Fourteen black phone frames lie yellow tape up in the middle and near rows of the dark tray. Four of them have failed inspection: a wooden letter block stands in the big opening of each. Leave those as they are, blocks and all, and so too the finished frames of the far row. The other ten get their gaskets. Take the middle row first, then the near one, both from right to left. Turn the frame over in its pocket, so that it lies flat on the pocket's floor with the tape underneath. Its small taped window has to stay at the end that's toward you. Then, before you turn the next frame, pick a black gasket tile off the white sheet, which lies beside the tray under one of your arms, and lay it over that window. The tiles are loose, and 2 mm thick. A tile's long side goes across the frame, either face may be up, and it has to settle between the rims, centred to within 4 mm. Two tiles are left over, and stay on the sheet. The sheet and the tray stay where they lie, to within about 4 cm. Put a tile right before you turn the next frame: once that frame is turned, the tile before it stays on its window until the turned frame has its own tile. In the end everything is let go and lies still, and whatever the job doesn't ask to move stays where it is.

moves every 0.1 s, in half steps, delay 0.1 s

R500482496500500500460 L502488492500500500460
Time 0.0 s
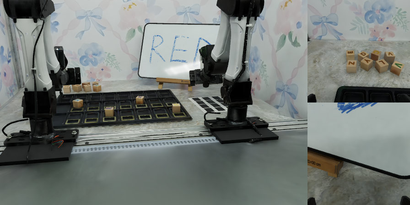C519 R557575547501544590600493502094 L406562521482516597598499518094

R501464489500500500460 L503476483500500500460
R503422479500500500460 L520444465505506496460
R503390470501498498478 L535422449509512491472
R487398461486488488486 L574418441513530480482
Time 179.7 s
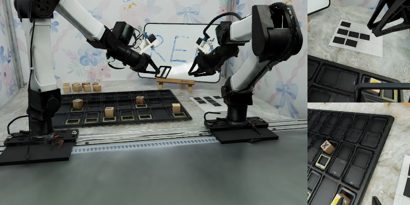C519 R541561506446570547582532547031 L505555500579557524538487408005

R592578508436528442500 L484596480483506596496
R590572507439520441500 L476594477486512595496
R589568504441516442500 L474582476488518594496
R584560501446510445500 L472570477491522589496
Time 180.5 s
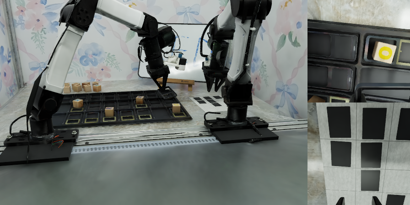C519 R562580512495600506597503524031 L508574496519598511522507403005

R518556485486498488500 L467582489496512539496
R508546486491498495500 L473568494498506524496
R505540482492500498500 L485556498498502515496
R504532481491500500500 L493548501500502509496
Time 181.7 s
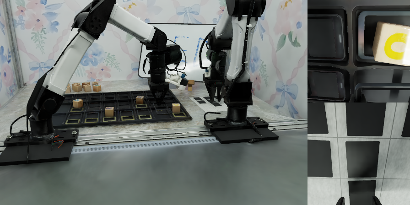C519 R564589511500600501597499524031 L504587495504600508516508402005

R500500496 L499508497
R500500496
R500500496 L500494500
R500500496 L500494500
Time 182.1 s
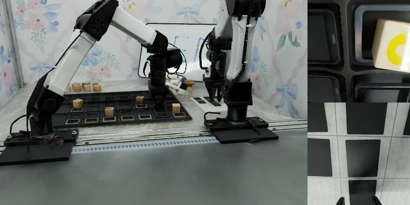C519 R564589511500600501597499524031 L504589495502600508515507401005

L500496500
L502494501
L502494501
L502496501
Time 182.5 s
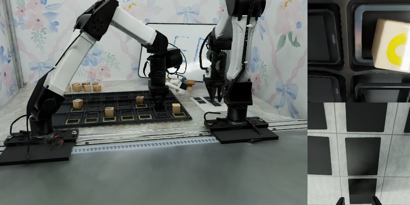C519 R565589510500600500597500524031 L504589495502600508515507401005

L503494502
L503494502
L503496502
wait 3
R501508503501500498512 L500498500500500500523
R504516505501500498512 L500498500500500500523
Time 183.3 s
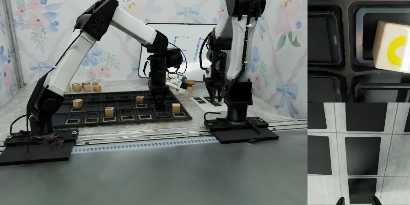C519 R565589510500600500597500524036 L504588495503600508515508401010

R506522506501500498507 L500498500500500500517
R506522510
R504514514
R501506514
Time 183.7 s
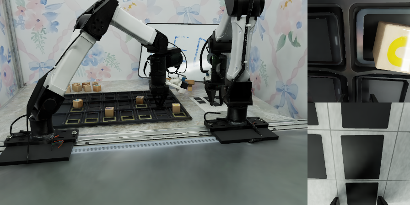C519 R565592510501600498597500524042 L504588495503600508515508401027

R500502512
R502502513
R500502512
R500502512
R500502512
R502502508
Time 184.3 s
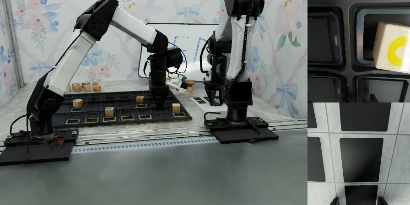C519 R565592510501600499597500524042 L504588495503600508515508401027

R502502505
R502502505
R502502505
R502500505503500499481
R502500505503500499481
R501502503501500498488
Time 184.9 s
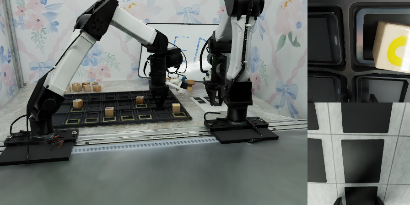C519 R565592511500600500597500525030 L504588495503600508515508401027

R501502498500500500494
R501502498498500499494
R501502498498500499494
R501502498498500499504
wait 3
L500482500
L500464500
R501484498 L499424502501498498500
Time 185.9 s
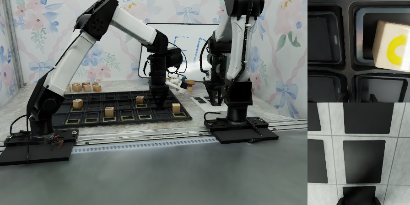C519 R565592511500600500597500525030 L504587495502600508515507401027

R501468498 L497390501501496494500
R501428498 L486390504501484473500
R499390502 L474402506500472454500
R472378484502482501500 L464432507497464439500
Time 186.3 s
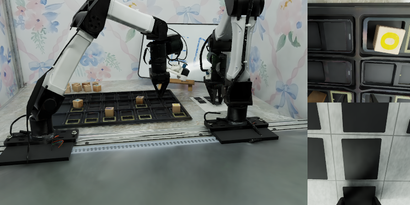C519 R566587512502600500597498525030 L504572494511599510519508402027

R446386458499464502500 L471458523498460430500
R418432425493444501500 L490468531503462421500
R406466411488432500500 L502466533507466414500
R408486414490428501500 L509452537510470409500
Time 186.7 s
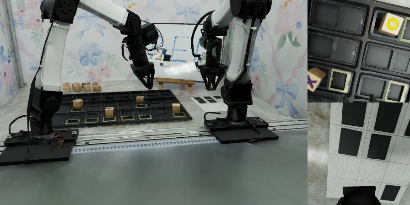C519 R557574509501600504590497543030 L494569495533594512538499407027

R413496417491428500500 L510440544514474405500
R417496424493428501500 L509430546520480403500
R414496429496428500500 L504426546522484403500
R415496432497428501500 L501418544529492404500
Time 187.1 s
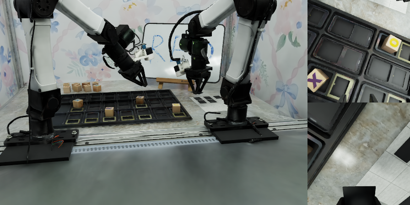C519 R539575497501600501562498579030 L489566499565572524550483415027

R416496433497428501500 L496410544534498407500
R415498434497428501500 L494404540540506412500
R412500437496428500500 L489398535546512418500
R407498441497432501500 L486400529547518428500
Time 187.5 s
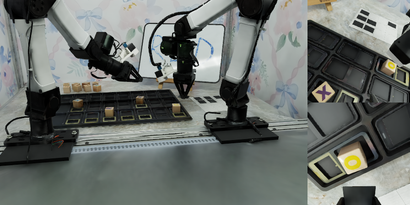C519 R526577486503600500526499597030 L485560505585539534546473416027

R402492445498434503500 L481414522549524438500
R409504454499444506500 L478424511546526450500
R422518459499452506500 L477430503546528459500
R448536473500470504500 L480438495541526468500
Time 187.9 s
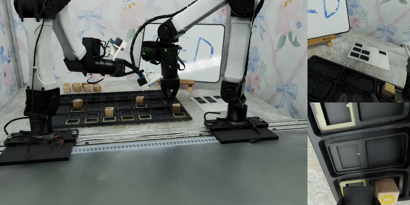C519 R513580479503600500496500600030 L482553510593514533535476410027

R467542486499482506500 L482448492536522477500
R482538495499492506500 L482456492533520482500
R492532493 L481458496531518485500
R492520493 L485470498525514489500
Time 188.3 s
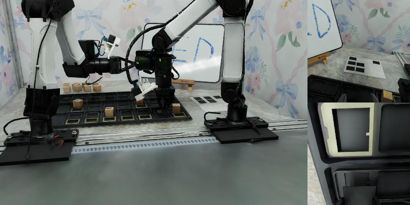C519 R509588477502600501487500599030 L480547510597498524524486404027

R492512493 L489480496517508494500
R497504494 L492488493512506495500
R499500493 L491492495508504498500
R500498491 L492496498508502498500
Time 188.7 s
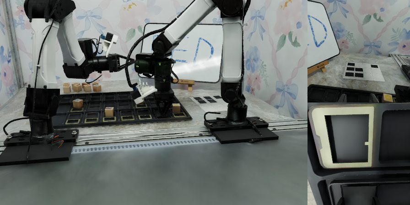C519 R508590477500600502486498599030 L479545510598495520520491402027

R503496490 L491498500505500498500
R506496490 L493500501
R506496490 L496500500
R506496490
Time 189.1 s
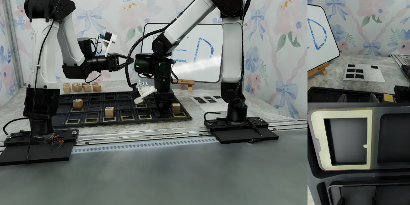C519 R507590477500600502486498599030 L478544510598493520520493402027

R505496491
R504496493 L500506500
R501496494 L500506500
R500496496 L500504500
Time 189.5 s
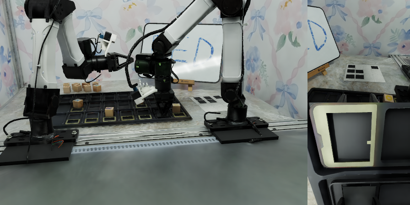C519 R508590477501600501486499599030 L478544510598493520519493402027

R497496496
R497496498
R496496500
R496496500
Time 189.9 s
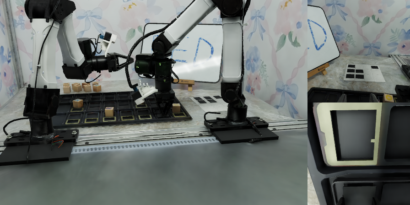C519 R509590476502600500486500599030 L478544510598493520519493402027

R496496500
R497496501
R496496503
hold
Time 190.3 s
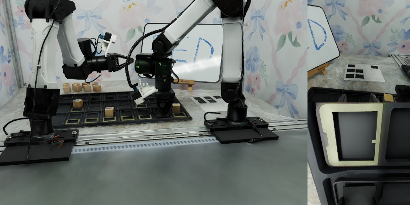C519 R508590476501600500486500599030 L478544510598493520519493402027

hold
hold
hold
R499500502500500500514
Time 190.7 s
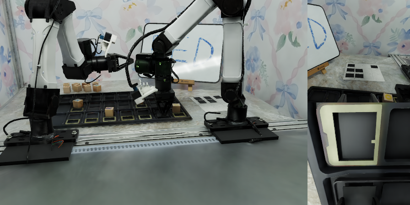C519 R508590476501600500486500599030 L478545510598494520519492402027

R499500502500500500506
hold
hold
hold
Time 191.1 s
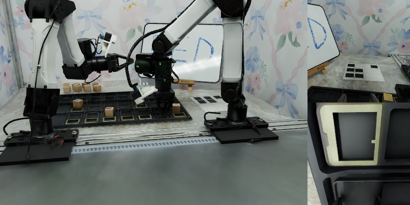C519 R508590476501600500485500599036 L478545510598494520519492402027

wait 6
R500482500
R500464500
R478446502
R462434502
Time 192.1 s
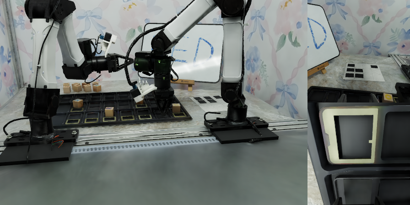C519 R507586477501600500485500599036 L478545510598494520519492402027

R436466503500498500500
R424506501
R439550498499500490500
R454566497499504490500
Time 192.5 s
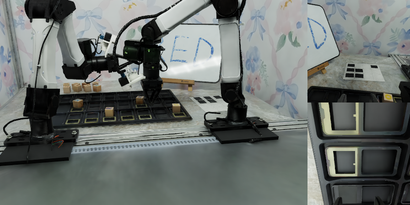C519 R494582478499600501482499598036 L478545510598494520519492402027

R473556499
R479546504
R485534506503504504500
R491532504
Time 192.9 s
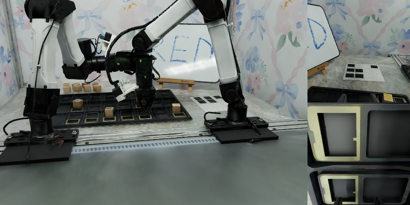C519 R491588478500600500483500598036 L478544510598494520519492402027

R499528502
R505528498
R508524498
R511524497500504496500
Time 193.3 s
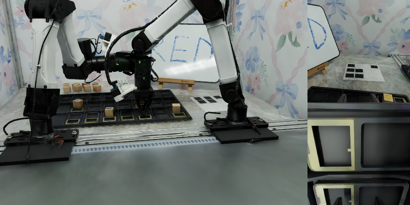C519 R489588479498600501483499598036 L478544510598494520519492402027

R511522497500504496500
R511522497500504496500
R508518498
R503510499
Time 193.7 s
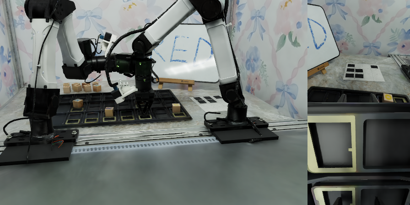C519 R490590478499600501484499599036 L478544510598494520519492402027

R500504500
hold
hold
hold
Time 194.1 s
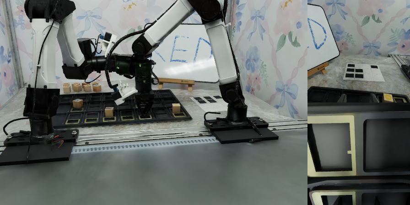C519 R490591478499600501485499599036 L478544510598494520519492402027

hold
hold
R502500501501500498463
R502500501501500498463
R502500501501500498483
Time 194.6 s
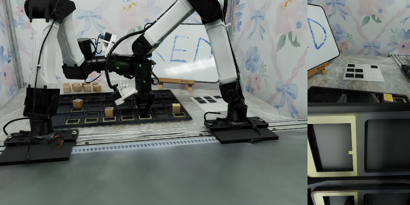C519 R490591478500600501485499599011 L478544510598494520519492402027

R502500501498500499489
R502498501498500499489
R501498498498500499489
R502498501
hold
R502480501
R500460500
